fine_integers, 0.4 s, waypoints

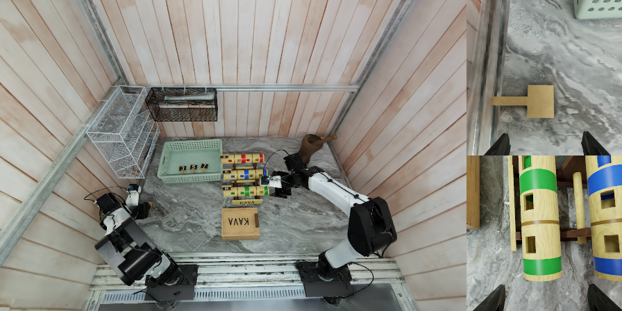R 329 -125 120, 26 49 -83, 96 -3 28, 71. L 265 479 73, 60 0 -80, 0 -100 1, 61. Camera -118 62 904, 63 -1 -77, -2 -100 0
32898,-12506,12033,-19839,-20622,-8295,7110,26517,47883,7298,29727,74,9972,6135

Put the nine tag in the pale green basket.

32898,-12502,12036,-19837,-20622,-8297,7160,27973,48551,2887,29759,-85,10051,5420
